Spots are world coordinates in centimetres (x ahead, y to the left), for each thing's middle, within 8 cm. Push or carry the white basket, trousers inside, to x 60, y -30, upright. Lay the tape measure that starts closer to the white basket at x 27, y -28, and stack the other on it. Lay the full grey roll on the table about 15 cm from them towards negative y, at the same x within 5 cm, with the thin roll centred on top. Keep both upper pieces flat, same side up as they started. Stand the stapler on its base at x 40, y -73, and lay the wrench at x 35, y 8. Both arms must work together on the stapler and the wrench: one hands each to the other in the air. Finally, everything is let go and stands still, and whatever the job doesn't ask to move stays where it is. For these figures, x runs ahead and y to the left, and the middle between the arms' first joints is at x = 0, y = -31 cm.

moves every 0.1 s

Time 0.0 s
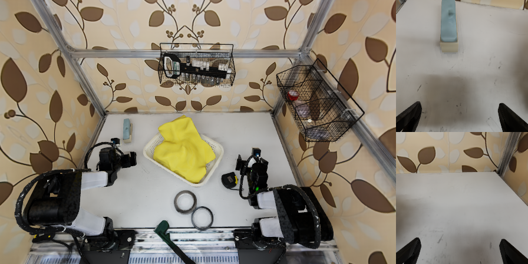C551 R567688364508529595600500492092 L410698370496561579599493510093

R496501493497497499500 L507500485500503500500
R491503487494495499500 L514501470500506501500
R484516472484489498500 L529502455500509501500
R477533460473483496500 L541502450500512502500
R474540454468479496500 L551503450499514503500
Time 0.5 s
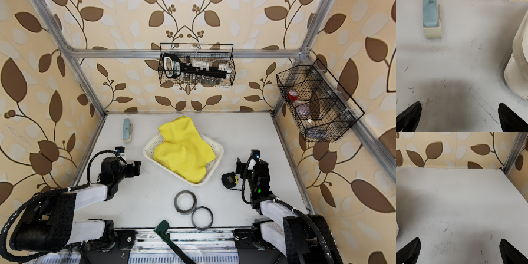C551 R564687358500537593600497501092 L422698357506560580600493498093

R473541453466478495500 L553506449498514504500
R472533452466475495500 L554505451499514504500
R472523451467473495500 L553505452500513504500
R470517447466471495500 L554503454501513503500
R469515441464471495500 L555502456501512503500
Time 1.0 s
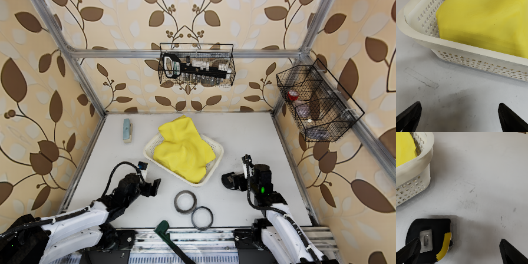C551 R555693343480567572595495530092 L452697337530559575594496466093

R470509449471475496500 L559502459502512503500
R471502459480479497500 L564501463503513503500
R482503472488487498500 L557499480503509501500
R491502483493493499500 L551497495503505498500
R497499492497497500500 L530491505503499495500
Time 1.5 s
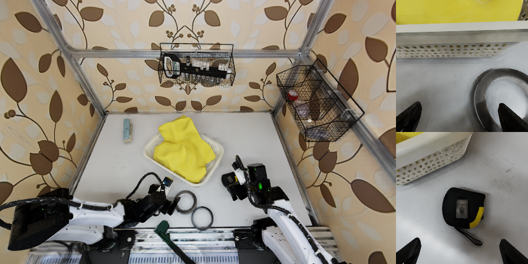C551 R548695331471581551587500549092 L475703323541564566584503446093

R497496497 L518488507503498495500
R497495499 L508488506503498495500
R497494499 L504490505503498497500
R497494500 L504491505503498497500
R498495500 L503492504503498498500
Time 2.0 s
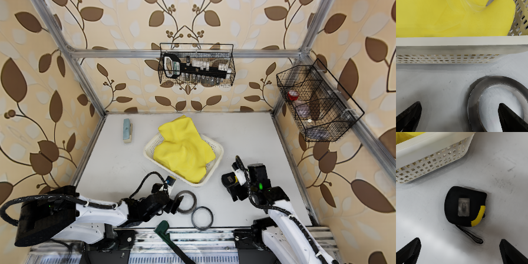C551 R548694331471581551587500550092 L477701324542562567584501446093

R498498500 L503493504502498498500
L502495503
L501497501
hold
hold
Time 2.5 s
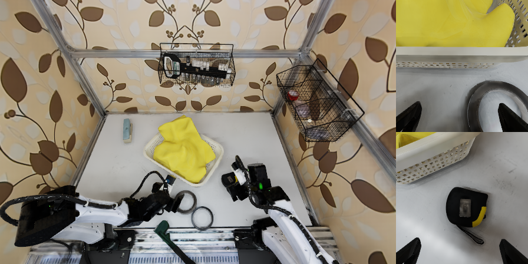C551 R548694330470581551586500551092 L478700325541560568585501448093

hold
L504500505
L508500510
L512500515500501499500
L514501517500503500500
L513503518499503501500
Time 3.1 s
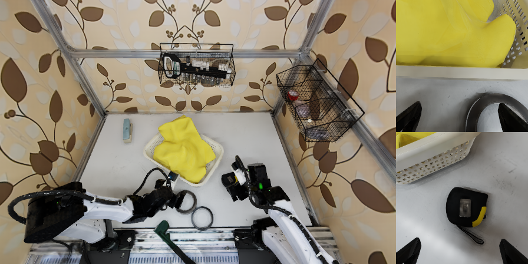C551 R548694330470581551586500551092 L481699330541559569586500449093

L514503520
L518504528499492502500
L522506535499482502500
L525507539499476503500
L520506541499472503500
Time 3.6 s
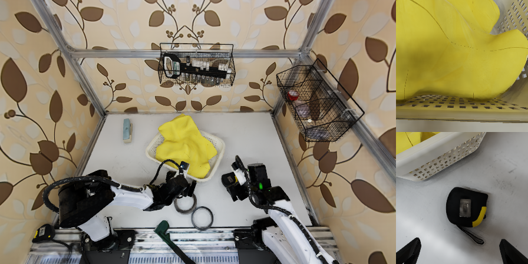C551 R548694330470581551586500551092 L492699343531560574592500461093

L515504543499472503500
L509505544499472504500
L504507546499473505500
L498507550499474505500
L491507557499475506500
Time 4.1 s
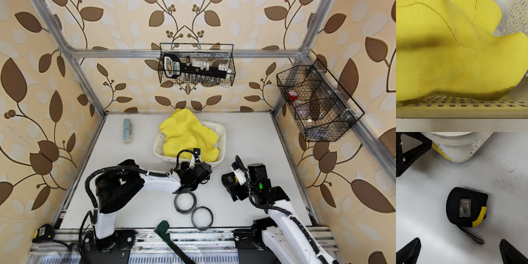C551 R548694330470581551586500551092 L504698360511561579599499487093

L487506560500476506500
L482506562500478506500
L479506563500481505500
L474506561500485505500
L471506559500489505500
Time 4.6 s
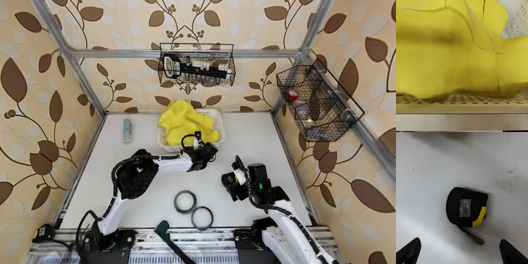C551 R548694330470581551586500551092 L504697384494560580600497509093

L471506547500492505500
L474507537499494505500
L481508522499496505500
L487510512498498505500
L489510506498499505500
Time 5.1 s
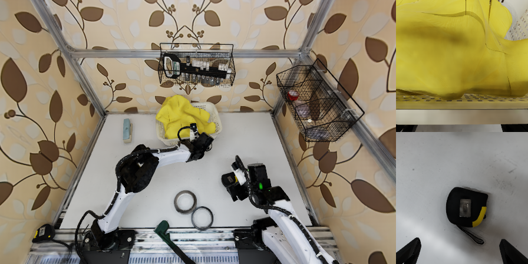C551 R548694330470581551586500551092 L499696394489559580599497515093

L490510505498499505500
L490510505498499505500
L490510505498499505500
L490510505498499504500
L491508504499499503500
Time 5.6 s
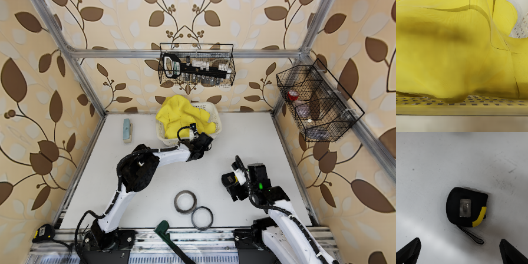C551 R548694330470581551586500551092 L497698395487560579599500516093

L495504502
hold
hold
hold
R499504517503504501500 L501498490
R497507533507508502500 L503496481
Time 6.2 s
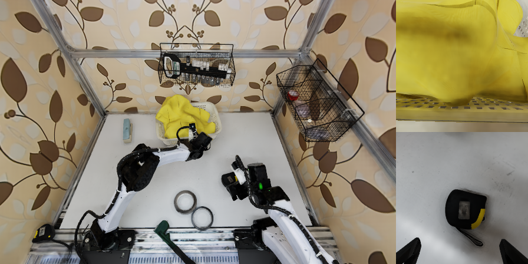C551 R547694333470580553587500550092 L496699395486560579599502517093

R494518539506509502500 L498493468501499500500
R491526537505508502500 L494487457501498498500
R491523530504506502500 L472479453503491495500
R492519525504503501500 L450472458505485492500
R494512518503502501500 L428476463505478493500
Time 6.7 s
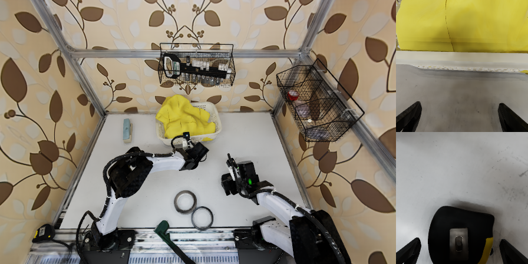C551 R544707341473581552589500546092 L485699380478560577597505523093

R496512511501501500500 L417482466504474494500
R498508505 L412489463502470495500
R500504503 L410494457501469497500
R500502501 L412496450501467498500
R501502500 L413497445501466498500
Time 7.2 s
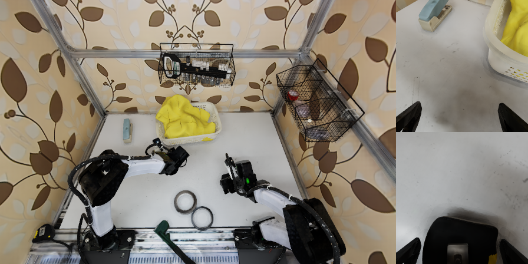C551 R543708343473581553589500546092 L452695366453559566582502557093

R501503499 L414497442501465499500
R501504498 L415497439500464499500
R501504498 L417497438500464500500
R501503498 L418497437500464500500
L420498435499465501500
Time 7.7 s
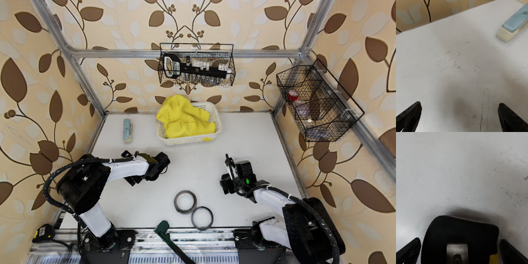C551 R543709343474581552589500545092 L421695347430559541550499587093

L421498434499466501500
L425499433498468500500
L428499431497469500500
L432500430496471500500
L436501429495473499500
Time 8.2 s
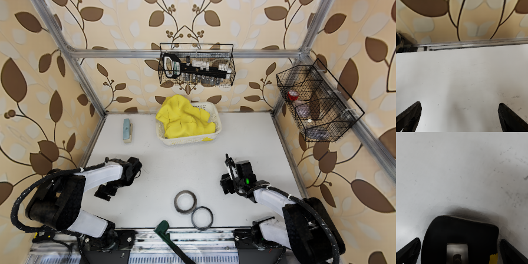C551 R543709343474581552589500545092 L391694324419558508507497600093

L439502429494477499500
L442502433493481498500
L448501438493486499500
L451500444493491499500
L465502452495493499500
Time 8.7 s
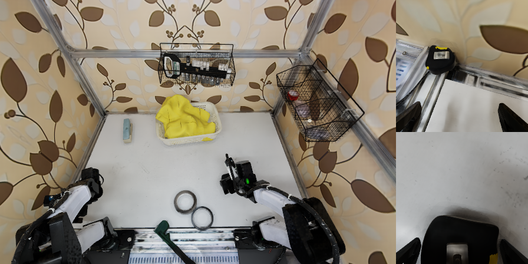C551 R543709343474581552589500545092 L367693295422558478471497596093

L476504458497493498500
L490507480497499496500
L498509494498503496500
L504510503499506496500
L506510503500505496500
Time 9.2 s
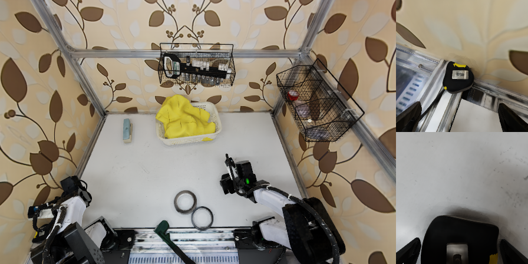C551 R543709343474581552589500545092 L362692287423556471465500594093

L507511502500504496500
L506510501501503496500
L506508501501502497500
L504504502
L502502501
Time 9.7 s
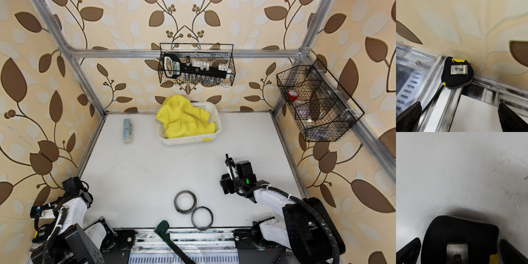C551 R543709343474581552589500545092 L363694288423559474468501595093

L501502499
L501501498
L501501498
hold
hold
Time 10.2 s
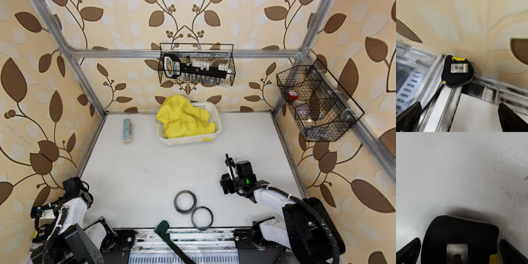C551 R543709343474581552589500545092 L363694288424559473468501595093

hold
hold
R500500500500500500460 L489501502501503501500
R500500500500500500460 L479503505502506502500
R500500500500500500460 L466506503503507505500
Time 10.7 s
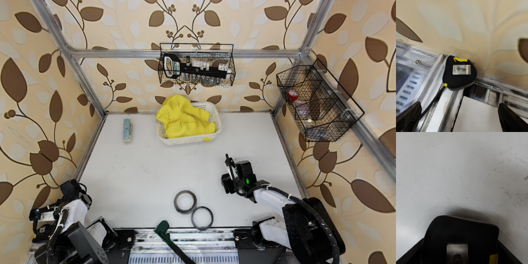C551 R543709343474581552589500545076 L361696286424560473467501594093

R500500500500500500460 L457506506505509507500
R500500500500500500460 L455508504504508508500
L457508504503507507500
R500491500 L462504505503506507500
R500483500 L467501504503505507500
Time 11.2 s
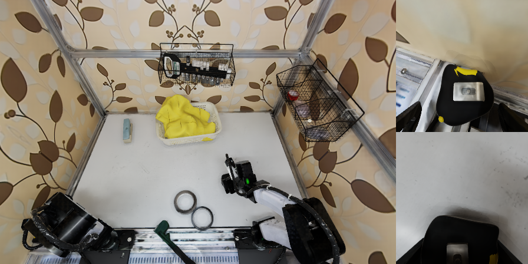C551 R543709342474582552589500545076 L351707280427562472467504594093

R489473503500503500490 L474497504503504507500
R477464509501506501490 L482500501502503504500
R451465516504505502490 L487497503502502504500
R435470520506506503490 L490495503501502504500
R425481518504504503490 L492494504501502504500
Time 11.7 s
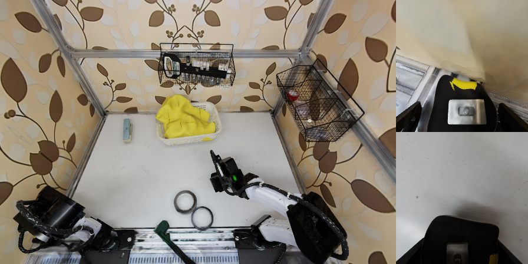C551 R526703341474584548587499549076 L347709279426562473468502595093

R423486517503504503490 L493494504501502503500
R422484521506504504490 L494495503501502503500
R418483523507503506490 L494496503501502503500
R423488521507503506490 L495496502
R429492520506502506490 L497498501
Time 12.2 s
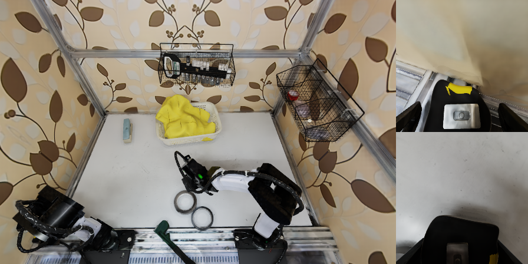C551 R495705342473585545584498554076 L346708280424560475469501595093

R448497519507503506490 L498499501
R462501518507503507490
R480503515506503506490
R488504513505503505490
R491500512505503504490
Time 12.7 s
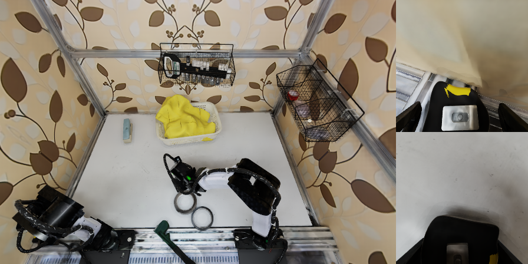C551 R485709344470583547584499554076 L346707280423559475470500595093

R494499509504502503490
R496499507503502501490
R498499506502502501490
R498499506502502501490
R498498506502502501490
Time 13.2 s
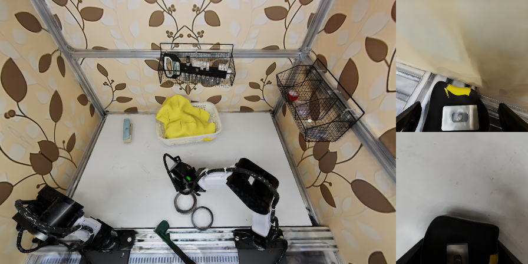C551 R485709344470582548584500554076 L346707280423559475470500595093

R498498505
R498498505
R498499504
R498498504
R499499502
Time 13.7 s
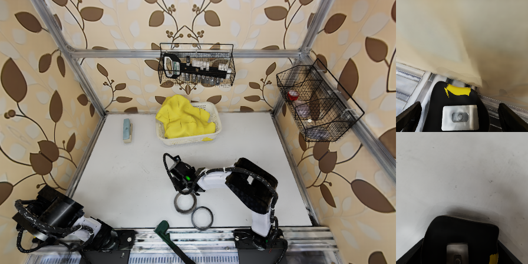C551 R484709345470582550585499552076 L346707280423559475470500595093

hold
hold
hold
R501499499500499500517 L500500500500500500460
R502499497499499500517 L500500499500500499460
R502499497499499500515 L500500500500500499460
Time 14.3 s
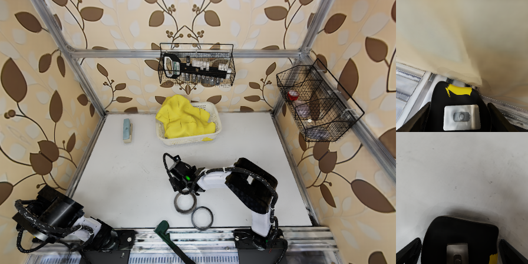C551 R484709345470581550585499552091 L346707280423559475470501595065

R502500497 L500500500500500500460
R505493492 L500500500500500500460
R508485487 L500500500500500500460
R515475477498500499500 L500493500
R521467468497501498500 L500487500
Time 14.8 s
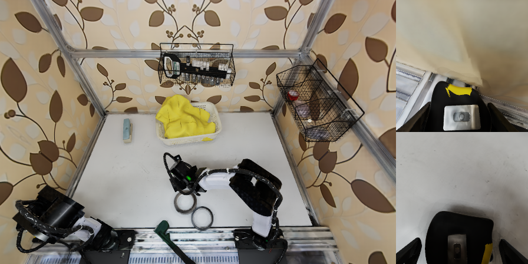C551 R485705343470581550585500552091 L346707280424560475470501595065

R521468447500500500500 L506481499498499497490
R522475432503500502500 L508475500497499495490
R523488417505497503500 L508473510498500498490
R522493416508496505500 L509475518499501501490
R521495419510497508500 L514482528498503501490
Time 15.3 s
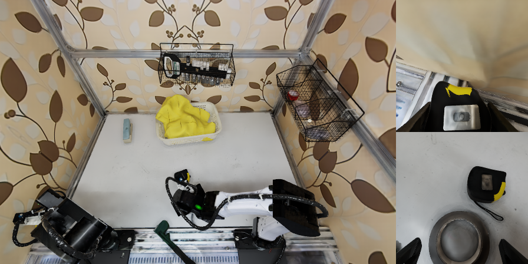C551 R490695314459575553580501560091 L349699285426563479474502597065

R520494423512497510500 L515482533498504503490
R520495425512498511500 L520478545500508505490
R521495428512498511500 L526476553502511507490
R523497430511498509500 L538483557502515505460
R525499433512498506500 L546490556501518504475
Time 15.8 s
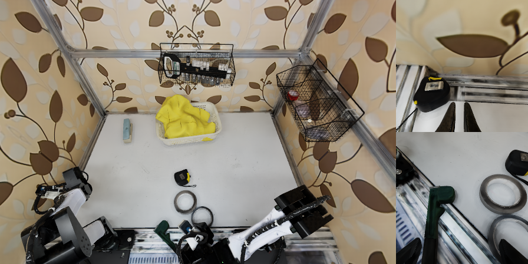C551 R494694276440561552567502574091 L360693310421562499499500600005

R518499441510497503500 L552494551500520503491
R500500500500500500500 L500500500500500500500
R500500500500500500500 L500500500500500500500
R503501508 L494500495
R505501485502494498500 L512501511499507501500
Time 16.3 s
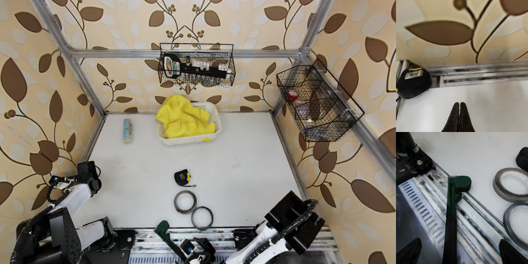C551 R494695267437558552565503576091 L366693317422562507509500600000

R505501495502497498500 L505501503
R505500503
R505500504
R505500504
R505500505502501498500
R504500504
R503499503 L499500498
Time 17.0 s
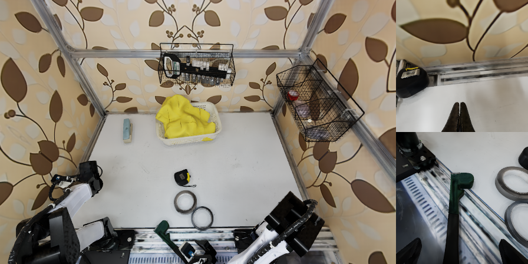C551 R495695265437559551563501577091 L367693318422562509511500599000

R502499502 L499500498
R501498501
hold
hold
hold
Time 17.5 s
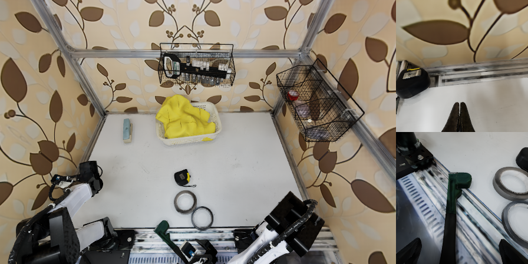C551 R495695265437558552564500577091 L367693318421561508511500599000

R499498499
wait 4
R504497487503499501500 L502498488499498497540
R510495475506499501500 L503495475499496495540
R510497478506499501500 L511494451494491487540
R509503493505501499500 L518497432490487479540
R508505507504503498500 L516496439492488481540
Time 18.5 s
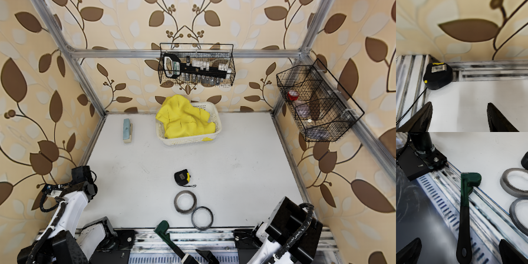C551 R497692257433555551561502579091 L368690304426568498500503600073

R506505509504502497500 L510490455498490486527
R504505507504501497500 L507492477500495491511
R503505505503501497500 L506495491500499494500
R503505504503501498500 L505497500500502496500
R502505503 L503498503501502497500
